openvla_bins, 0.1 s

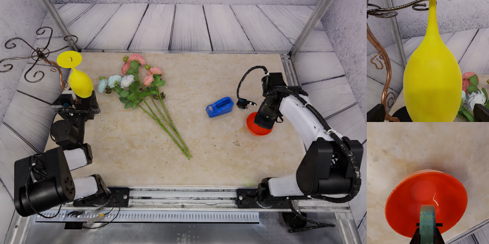R 313 -6 840, 10 29 95, 49 -85 21, 14. L -384 -102 776, -8 -93 36, 99 -3 15, 94. Camera 846, 0 -46 -89

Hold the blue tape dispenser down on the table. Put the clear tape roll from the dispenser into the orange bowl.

128 130 132 128 128 128 0 127 124 132 127 129 128 255
